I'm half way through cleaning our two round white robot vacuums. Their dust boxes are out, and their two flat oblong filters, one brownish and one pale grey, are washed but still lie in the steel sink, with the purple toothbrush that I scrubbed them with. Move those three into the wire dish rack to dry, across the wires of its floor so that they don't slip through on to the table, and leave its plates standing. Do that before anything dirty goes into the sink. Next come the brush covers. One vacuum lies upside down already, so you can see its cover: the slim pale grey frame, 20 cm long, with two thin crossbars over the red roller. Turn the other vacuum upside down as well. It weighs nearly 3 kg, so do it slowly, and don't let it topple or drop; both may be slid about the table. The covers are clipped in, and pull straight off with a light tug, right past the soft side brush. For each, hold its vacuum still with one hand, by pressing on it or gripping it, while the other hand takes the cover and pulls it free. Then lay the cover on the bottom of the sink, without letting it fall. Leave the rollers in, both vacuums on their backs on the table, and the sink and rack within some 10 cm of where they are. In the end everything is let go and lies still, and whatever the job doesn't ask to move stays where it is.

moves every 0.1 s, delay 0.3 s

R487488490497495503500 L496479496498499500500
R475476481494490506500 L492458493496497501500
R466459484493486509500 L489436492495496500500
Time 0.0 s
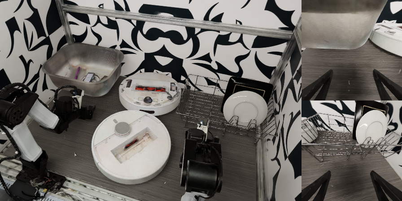C544 R562707406548537580588484455091 L416712456525540588596500473090

R463455492490483510500 L488430493493495501500
R462463503484482512500 L483445496485492503500
R463468505481481513500 L478462497477490505500
R465473505481481513500 L473469506473488506500
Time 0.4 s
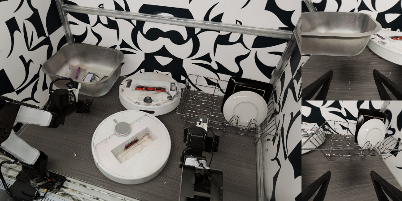C544 R555692403538538584592488463091 L415690455525536590596498474090

R467473505482480513500 L471468511473487505500
R472481505484482512500 L471483518475488505490
R477487504485484511500 L471499520476490505490
R481492501487486509500 L472509520479491504494
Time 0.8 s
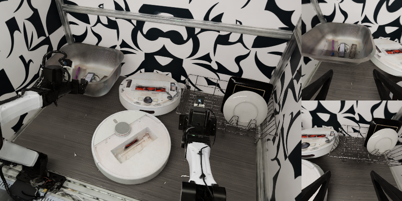C544 R547677407520551584598494480091 L410670461517548586598497482090

R485491501490489507500 L475512524482493503488
R487488502493490506500 L478508528487495502489
R488486503494491506500 L480505531490496501494
R491486503495492505500 L480505533491496501489
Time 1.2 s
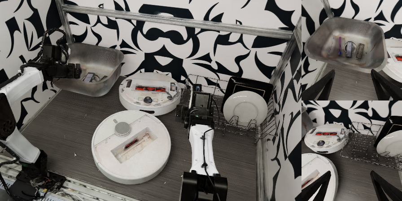C544 R541673410504562578600502494091 L403668471507564577600498493076

R492487503496493504500 L481504534492497501489
R492489502497493504500 L481503534492497502493
R493490501498494504500 L481506533492497502489
R494490502498495503500 L480509533491497502490
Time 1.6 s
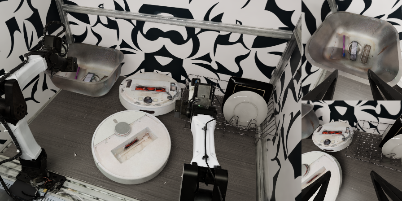C544 R539670411496566575600506500091 L397670484503570571600497499060

R495490502499495503500 L480513531491497502494
R496490502499496502500 L482521528490498502493
R496491501499496502500 L484528524490498502493
R497492501500497502500 L486531522490499502500
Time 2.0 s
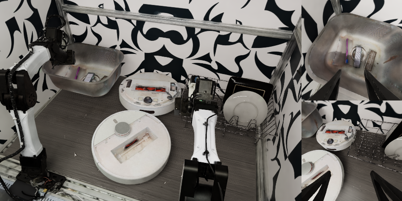C544 R537668412491568573600508504091 L392672498500574568600498503050

R497492501500497502500 L488536517490499501500
R498493501 L490539513491500501500
R498493501 L492539508492500501500
R499493501 L494528504495500501500
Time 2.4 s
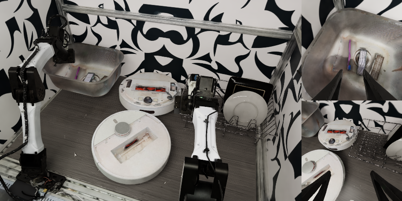C544 R537667412489569572599509506091 L388681508498578562600499506044

R499493501 L495522505497500501500
R499494501 L495517506
R499496501 L495520506498500501500
L495525505497500501500
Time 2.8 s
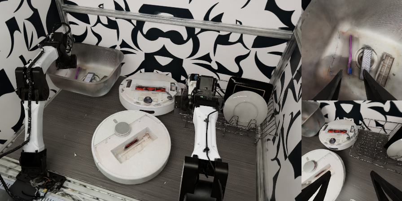C544 R536667412488569571599510507091 L387691510497582557600499506044

L494525503496500501500
L494520502497500501500
L494516502
L494516502
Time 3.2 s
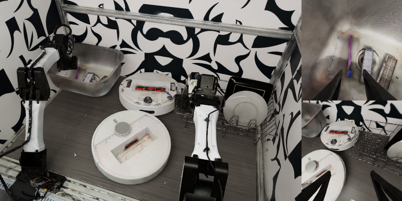C544 R536666412487569572599511508091 L387696512497583556600499506044

L494518501
L494519501497500501500
L494516500496500501500
L494512500497500501500
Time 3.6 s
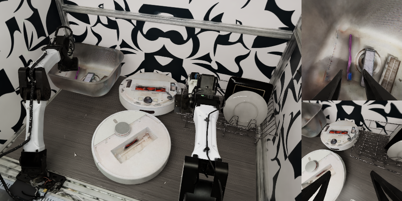C544 R536666412487569572599511508091 L387698513497582557600499506044

L494507500
L495502499
L494501499
L494501499
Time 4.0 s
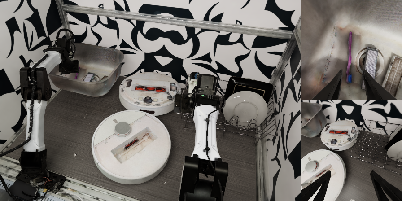C544 R536666412487569572599511508091 L387702513497584555600499506044

L495500500
L497501499
hold
L501502499
L501502499
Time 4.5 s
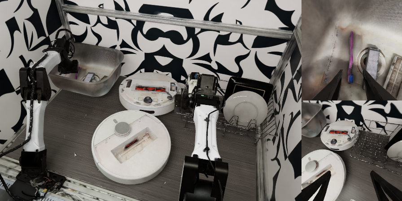C544 R536666412487569572599511508091 L386702513497584555600500506044

hold
hold
hold
hold
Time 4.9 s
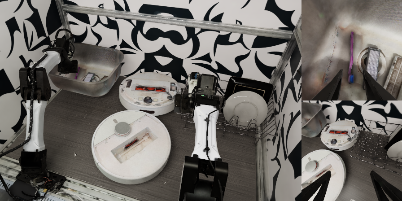C544 R536666412487569572599511508091 L386702513497584554600500506044

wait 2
L499511503499502500500
L498523506498503500500
L498531508497503499500
L497531510498502499500
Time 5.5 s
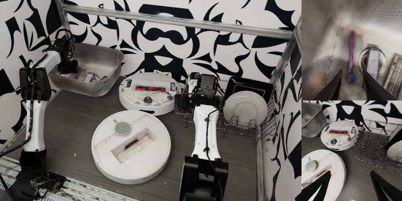C544 R536666412487569572599511508091 L386702513497584554600500506044

L496519509
L496509511
L497503513504501499500
L498504513504501499500
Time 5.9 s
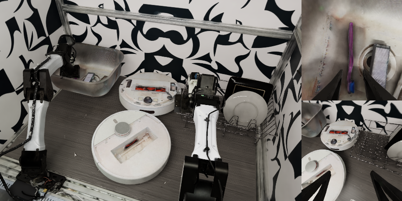C544 R536666412487569572599511508091 L385714513498588548600500503044

L498505510
L498506507
L497504508
L497504509
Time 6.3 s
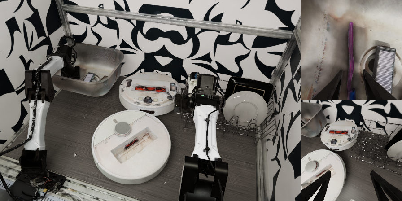C544 R536666412487569572599511508091 L385716516499587549600500503044

L497505510
L497505509
L497504507
L497504504
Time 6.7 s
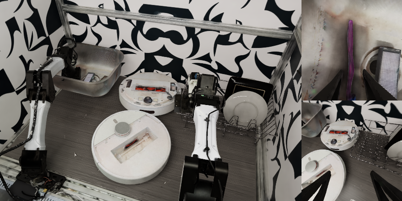C544 R536666412487569572599511508091 L385718517499587550600500502044

L497504503
L497504502
L497504502
L497504502
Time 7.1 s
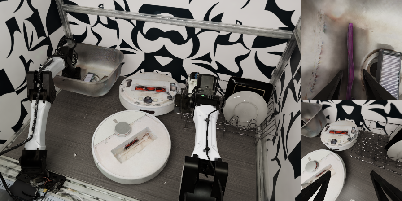C544 R536666412487569572599511508091 L385718518499586551600500502044

L498504501
L498504500
L499504499
L500504499
L500504498
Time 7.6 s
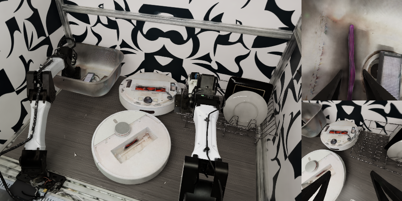C544 R536666412487569572599511508091 L385718519499585552600500503044

L500504498
L500504498
L500504498
L500504498
L500504498
L500504498
L500504498
L500504498
L500504498
L500504498
L500503498
L500503498
R489500510500501507500 L500502498498500500462
R478499521500502515500 L500500498498500500462
R478498520501501514500 L502500497498500500481
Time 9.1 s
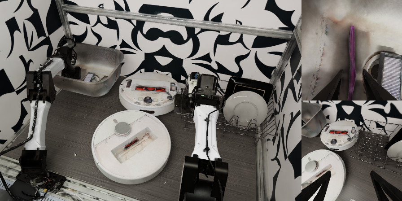C544 R536666412487569572599511508091 L385718519499585553600500503044

R471496524501500518492 L505500497498500500494
R466493526502501521492 L504500497498500500494
R471492522502500518500 L504500497498501500494
R468493524502500520500 L505500497
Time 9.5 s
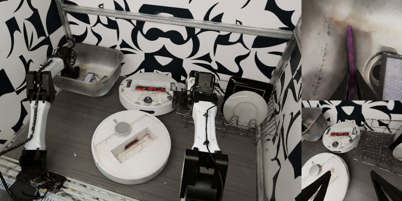C544 R533667418482568571598521504087 L383718520498585553600500503012

R466493526501501523500 L505500497
R471492522502500519500 L504500497
R469492522502499519493 L504485496500500499490
R470491522502500519493 L503470495501501499490
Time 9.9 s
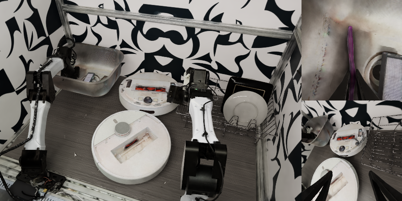C544 R526666425473564572593537502083 L383718520498585552600500503012

R470490522502500519500 L503461495502501499490
R468491523502499519495 L508449491503502497490
R469491523502499520495 L512438490506503496490
R469490524502500520500 L515427489508504494490
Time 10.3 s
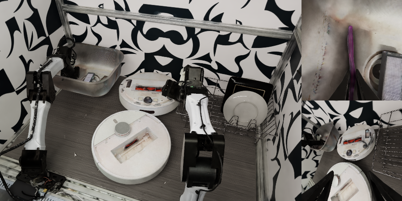C544 R518666432464558573585552500077 L384718518499587549600500503012

R476490517502499515500 L513429494510504495490
R475489516502499515500 L515423494511504494490
R474488517503499516500 L517422492511505494490
R470488521503499518500 L520419488511505493490
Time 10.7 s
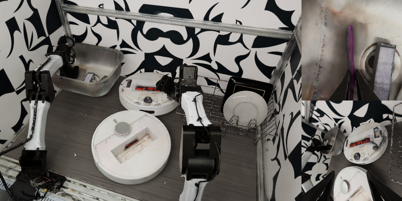C544 R512666439457552573575566498072 L386712513503589545600496501012

R475492516502498514500 L517424494512504494490
R483492510502498509500 L512430500514503496490
R482489511503499510493 L513429498514503495490
R477488516504499513493 L516426491513504493490
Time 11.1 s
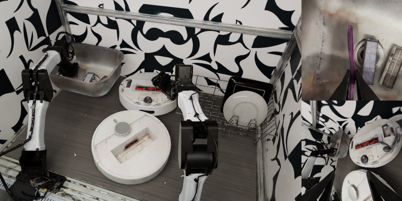C544 R506665444451546574566575497072 L390704508510590542600490498012

R478491514503498512500 L515430493513504494490
R475493515502498513500 L518423491514504492490
R482492510502498510500 L514432495513503494490
R477488515503499513495 L520432490511504490490
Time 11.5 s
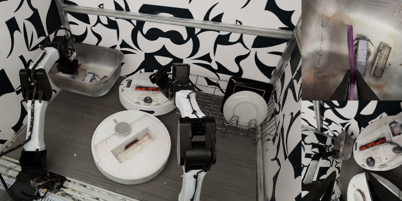C544 R502664448448541575559581497066 L393697505515589543599486495012

R472488519503499516495 L526430485510504486490
R470489521503499517500 L529429481509504484490
R476492514503498513500 L524434486510503487490
R474490517503499515500 L527435484510502484490
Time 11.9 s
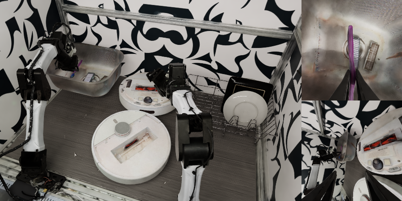C544 R498664453445535576549587495062 L397691502522588542597479492012

R470486523504500519500 L532438481509502480490
R472486520504499516500 L528444484509501482490
R471489520503499517493 L532446484509502479490
R473488521503501519493 L535448485509502477490
